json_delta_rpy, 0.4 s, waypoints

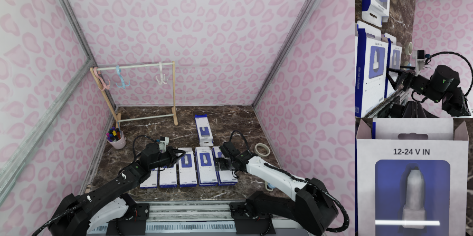R 215 -213 57, 33 -1 -94, 2 -100 2, 97. L 216 35 206, 42 -87 -28, 10 -26 96, 0. Camera -119 65 876, 64 -1 -77, -1 -100 0

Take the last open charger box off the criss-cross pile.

{"right": {"position": {"x": 18.2, "y": 5.8, "z": 50.3}, "rotation": {"roll": 5.5, "pitch": -10.3, "yaw": -0.4}, "grip": 1.00}, "left": {"position": {"x": 0.0, "y": 0.0, "z": 0.1}}}
